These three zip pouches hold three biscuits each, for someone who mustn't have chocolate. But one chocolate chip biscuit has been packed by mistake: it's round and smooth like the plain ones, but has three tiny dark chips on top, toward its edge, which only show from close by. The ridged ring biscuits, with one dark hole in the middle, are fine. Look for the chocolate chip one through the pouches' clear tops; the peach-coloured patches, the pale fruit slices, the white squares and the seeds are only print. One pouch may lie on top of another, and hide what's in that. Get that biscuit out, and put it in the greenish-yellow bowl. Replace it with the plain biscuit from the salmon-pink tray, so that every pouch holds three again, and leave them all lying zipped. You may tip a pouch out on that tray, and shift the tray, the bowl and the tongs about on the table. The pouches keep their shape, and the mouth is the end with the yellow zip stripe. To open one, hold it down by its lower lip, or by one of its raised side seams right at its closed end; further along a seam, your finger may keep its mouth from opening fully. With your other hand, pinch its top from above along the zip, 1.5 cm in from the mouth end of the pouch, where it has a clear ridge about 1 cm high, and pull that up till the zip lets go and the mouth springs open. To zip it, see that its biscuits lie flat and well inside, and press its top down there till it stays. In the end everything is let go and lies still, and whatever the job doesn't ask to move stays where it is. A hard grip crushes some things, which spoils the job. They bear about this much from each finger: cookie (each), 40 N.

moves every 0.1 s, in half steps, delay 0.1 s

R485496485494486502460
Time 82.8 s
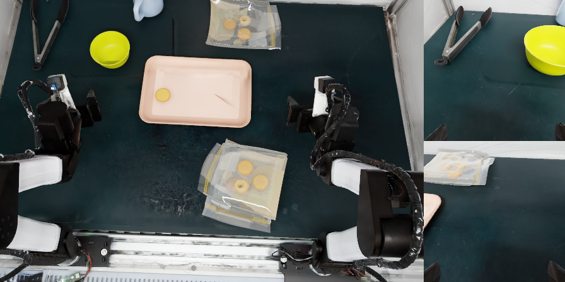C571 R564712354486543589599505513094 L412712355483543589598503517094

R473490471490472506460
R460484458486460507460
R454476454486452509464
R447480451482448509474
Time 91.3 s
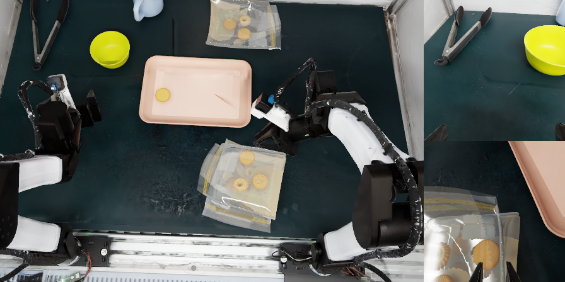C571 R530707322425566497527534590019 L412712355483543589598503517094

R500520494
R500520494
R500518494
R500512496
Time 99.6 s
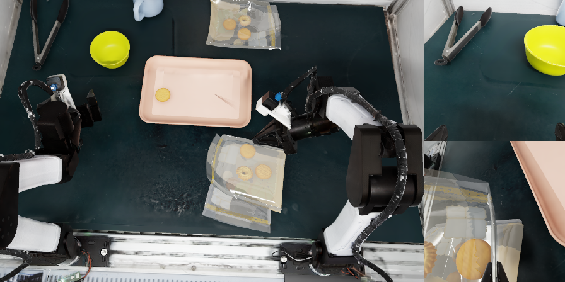C571 R529709324415552492517542589002 L412712355483543589598503517094

R500472490506502498499
R498488490
R496490492
R494486492
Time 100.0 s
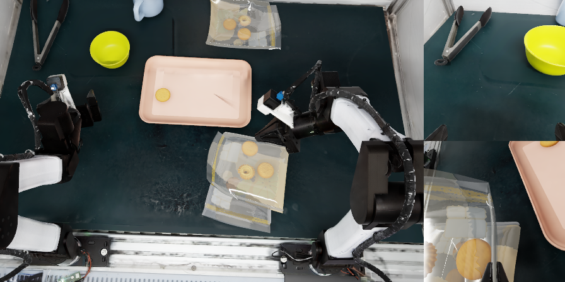C571 R530707324416554494518538590002 L412712355483543589598503517094

R494486494
R494486494
R496486498
R496488498
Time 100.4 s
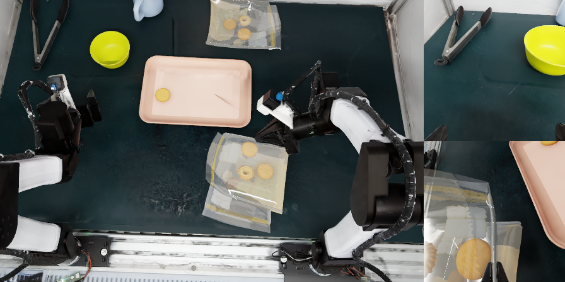C571 R529706323416554494519539590002 L412712355483543589598503517094

R496492498
R496494498
R496496498
R498496500
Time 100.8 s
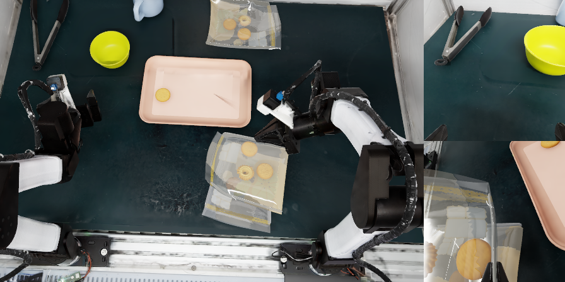C571 R529706323416554494519539590002 L412712355483543589598503517094

hold
hold
hold
hold
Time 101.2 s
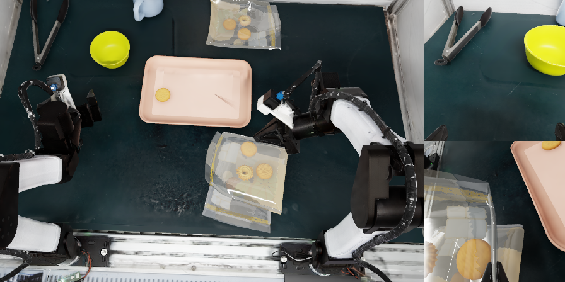C571 R529705323415553494519540590002 L412712355483543589598503517094

hold
R525502519504512498499
R550504538506524498499
R554504543506528496499
R567506555508534496499
R569508559510536494499
R565510553510532494499
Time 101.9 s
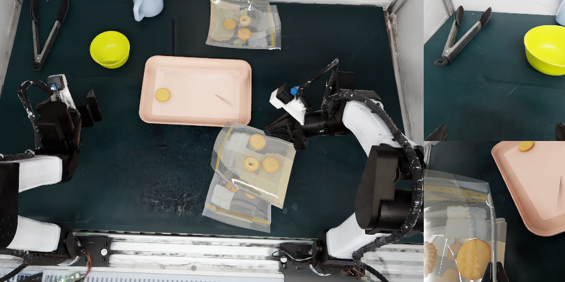C571 R536705328415553506531539587002 L412712355483543589598503517094

R571510557510534492499
R573510560509536490499
R567510557509532490499
R575510560509536488499
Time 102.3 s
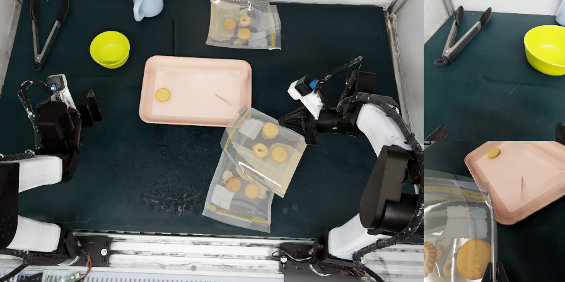C571 R547706336419553524547536580002 L412712355483543589598503517094

R579512564509538488499
R575512558507534488499
R579510562509536486499
R583512566507540486499
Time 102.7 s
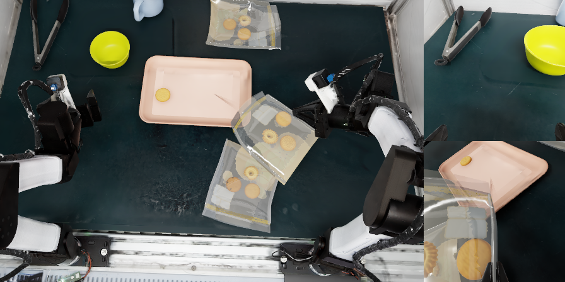C571 R554706341423554535558534574002 L412712355483543589598503517094

R577512560507536486499
R585514564507540486499
R589516566507542484499
R583518562505538486499
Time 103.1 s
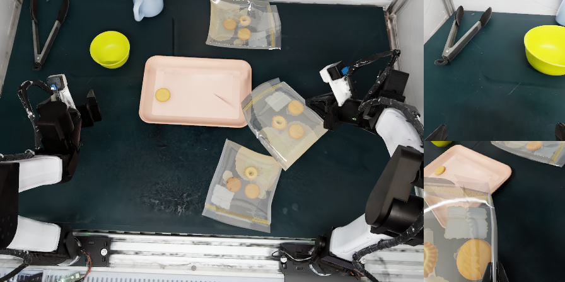C571 R563706348432555548570531564002 L412712355483543589598503517094

R589518564505540486499
R594522569503544486499
R589518566503540486499
R596514571505542484499
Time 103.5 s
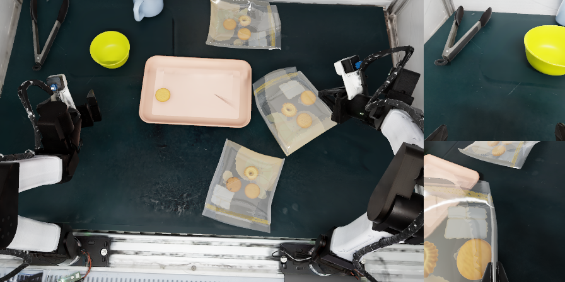C571 R572707354442557558581528552002 L412712355483543589598503517094

R602508577507546482499
R598504573509542482499
R598504573509542482499
R596504569509540484499
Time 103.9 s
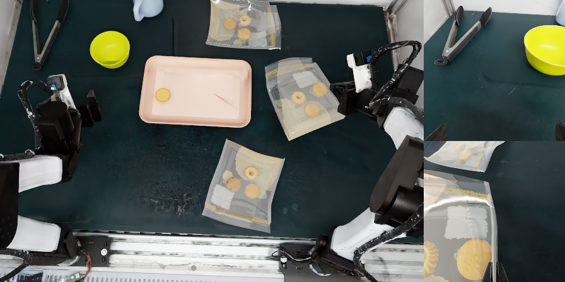C571 R581709361454560566589526538002 L412712355483543589598503517094

R591504568509538484499
R587502560509534484499
R570500549509528486499
R562504541509522486499
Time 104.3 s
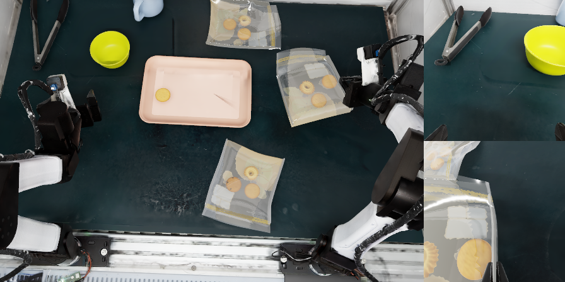C571 R588711366465561571594523526002 L412712355483543589598503517094

R554512535509520488499
R552516533509518488499
R550518534509516488499
R550518530507516488499
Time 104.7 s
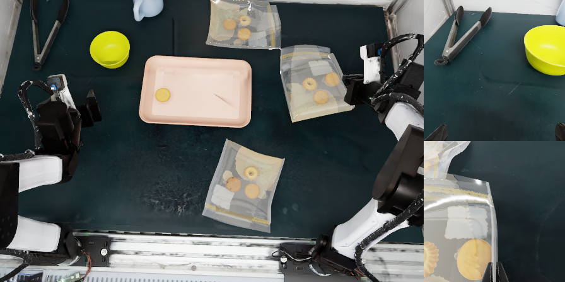C571 R591712368469561573595522522002 L412712355483543589598503517094

R547518528507516488499
R547518526507516488499
R545514526507514488499
R543512522507512490499
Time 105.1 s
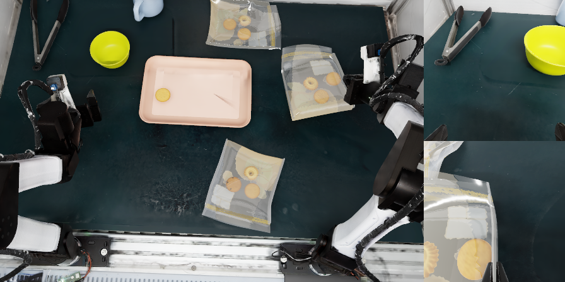C571 R592714369471561574596521520002 L412712355483543589598503517094

R539510520507512490499
R539506520507512490499
R537506518507512490499
R537506518505512490499
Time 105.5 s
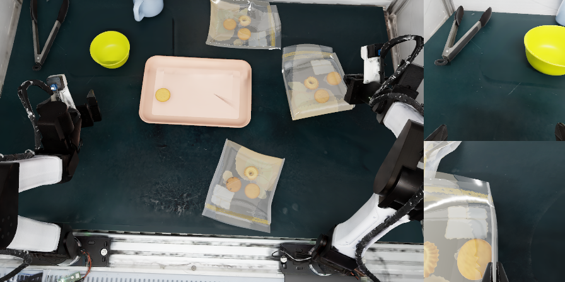C571 R593715370472561574596520520002 L412712355483543589598503517094

R533506514506510492499
R523500513504506494499
R512494509506504496499
R504492508
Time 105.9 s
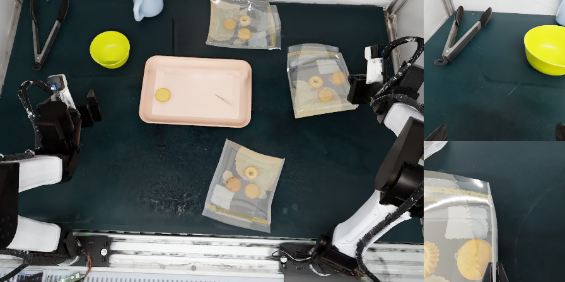C571 R597717371477561576597517515002 L412712355483543589598503517094

R500492506
R498496502
hold
hold
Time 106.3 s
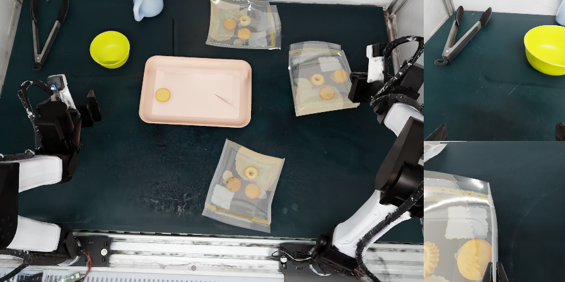C571 R598716372478560577598516515002 L412712355483543589598503517094

hold
R496510498498498504499
R496520498496498508499
R496528498498498508499
R496530498498498506499
R498524500
R496520498
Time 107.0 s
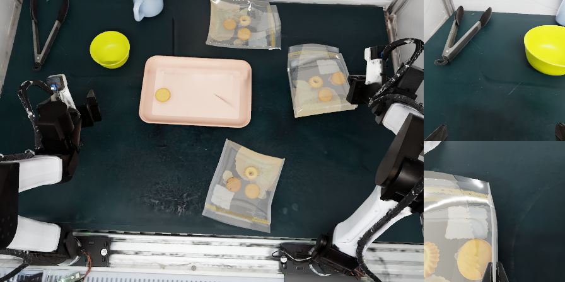C571 R598720372478561576597518515002 L412712355483543589598503517094

R496522496
R496524494
R494526492
R494520490498498504515
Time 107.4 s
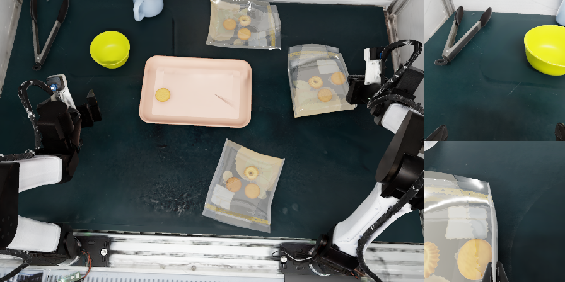C571 R598721373478560577597517515002 L412712355483543589598503517094

R494512490498498504515
R494508490498498504512
R494508490
R494508490
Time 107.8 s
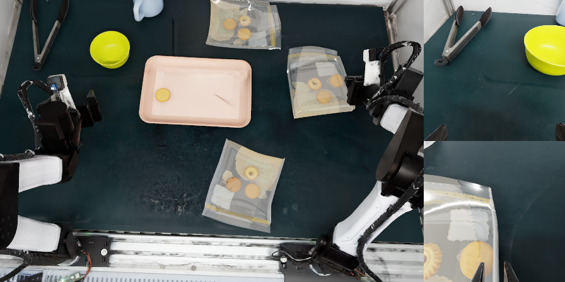C571 R598722373478560577597517515016 L412712355483543589598503517094

R494508490
R494508490
R494510490
R496508492
R498504496
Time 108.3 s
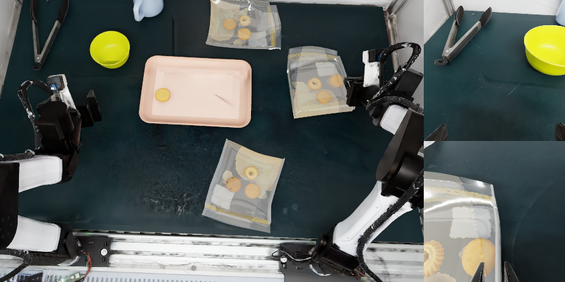C571 R597723372477560577597518515016 L412712355483543589598503517094

hold
hold
hold
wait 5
R500496498 L527500485490506497460
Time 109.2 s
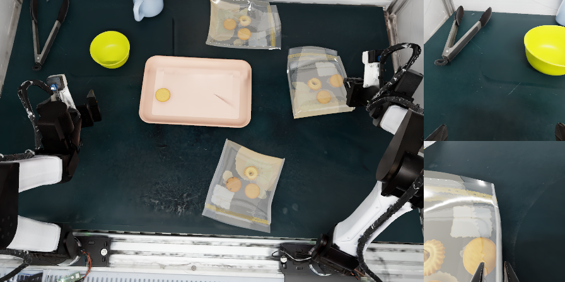C571 R597723372476560577597519515016 L412712355483543589598503517094

R500490500 L555502471480512493460
R500486500 L568500465474514491460
R498486500 L572498460470512492464
R500486500 L570508454464510492473
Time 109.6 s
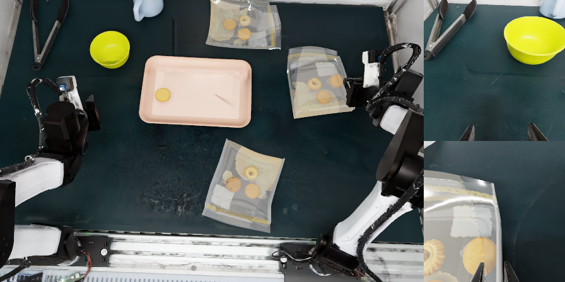C571 R597723372476560576597519515016 L420711352491549587600502509038

R500486500 L562516451460508494490
R500486500 L561520445458508494500
R500486500 L561518443458508494500
R500486500 L557514445460508496500
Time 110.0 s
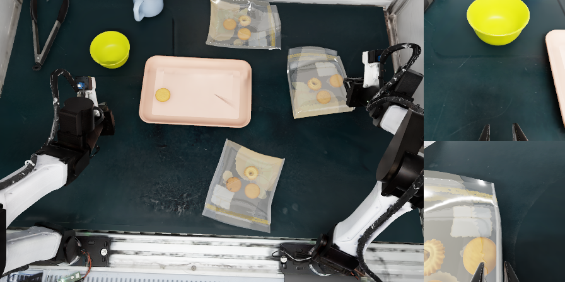C571 R597723372476560576597519515016 L433711347501563578600499500019

R500486500 L559510445460508496500
R500488502 L563508445460508496500
R502488504 L563506445462508496500
R502472506 L563510443460510496500
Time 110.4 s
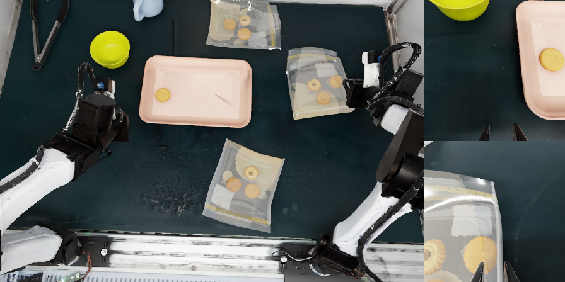C571 R597723371475561575597520515016 L445710340508574566600496493019

R502458508 L563518439456510498500
R504450510506500498500 L559520441456510500500
R505444512508500498500 L563516439456510502500
R504446510506500498500 L565514439456510502500
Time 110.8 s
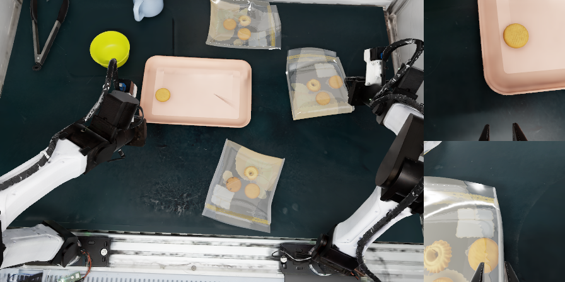C571 R597718371475561575597520515016 L458710333515585550598492485019

R502452506 L561512441458510502500
R488456497504494498500 L561512439458510502500
R473458485504490498500 L561512437456510504500
R465464480504486498500 L559510439458510504500
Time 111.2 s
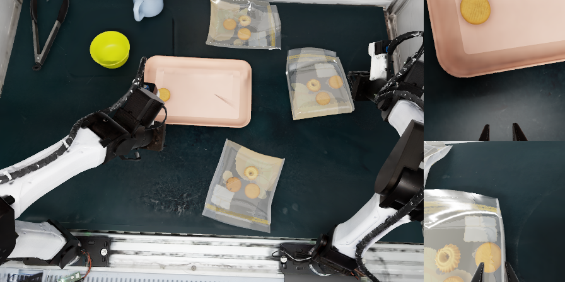C571 R597712371475561575597520515016 L469710327518592536597489479019

R444478469504478500500 L559508439458510506500
R428496456502472500500 L555508435456510508500
R413510448500468500500 L555508437456512508500
R405510447502466500500 L555508435456512510500
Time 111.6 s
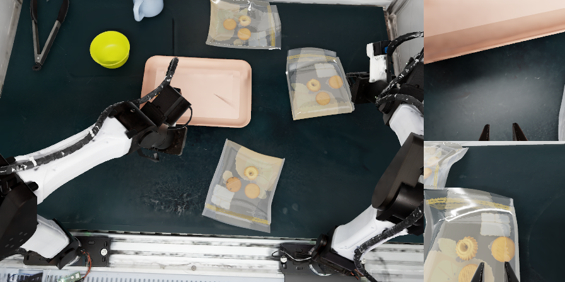C571 R591708366470561574595520522016 L481710321520596519595486473019

R407504449504464500500 L553508433456512510500
R409502448504464500500 L553506431457512512500
R409502448504464500500 L553506431457512512500
R407506445504464500500 L551506431457512514500
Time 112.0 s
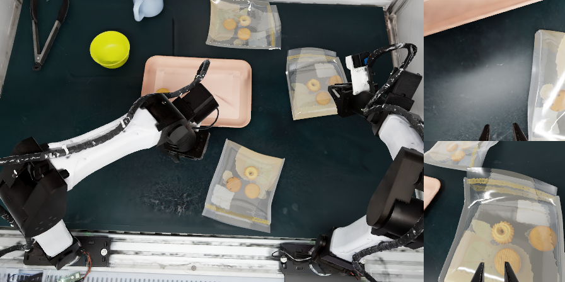C571 R579708358459561568591520536016 L493710315519598501593482467019

R411508446504466500500 L545506434457512516500
R434506459504472500500 L523506443465508516500
R444506467504476502500 L506514452471504515500
R451508472504480502500 L494520458475502513500
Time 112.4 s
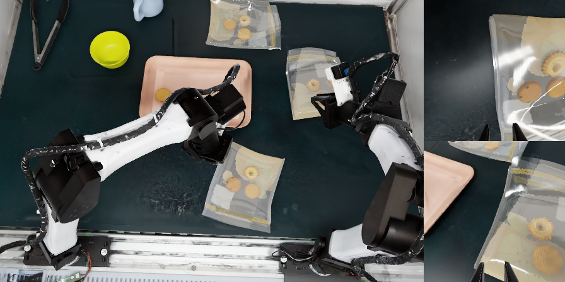C571 R568708351451561562585520548016 L504710310517598487591479463019

R448510471502480502500 L496522466479502513500
R453508472502480502500 L499522470483502511500
R461506478504484502500 L499518472485502511500
R467506480502486502500 L497514474486502509500
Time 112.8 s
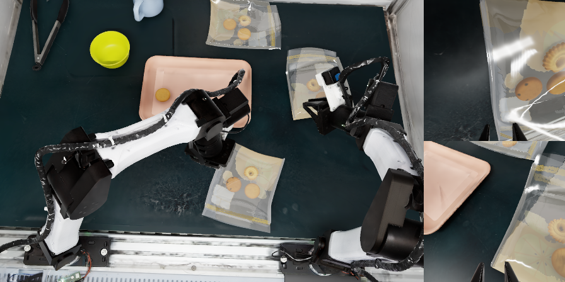C571 R563708347446560559582520554016 L505713307515597480591479463019

R467508482502486502500 L497512478486500509500
R469506484502486500500 L497514478486500509500
R469506484502488500500 L497514478486502509500
R469508482502488502500 L497514478487502511500
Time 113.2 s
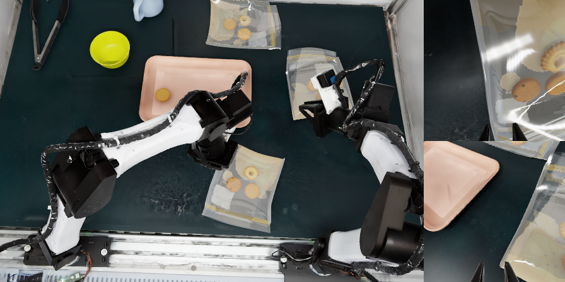C571 R560708345444560557579520557016 L506714306515597478590478463019

R475508485502490502500 L493512478489502511500
R479508489502492502500 L489508481489500511500
R484506493502492502500 L487506481490500508500
R484506495502492502500 L487506483490500508500
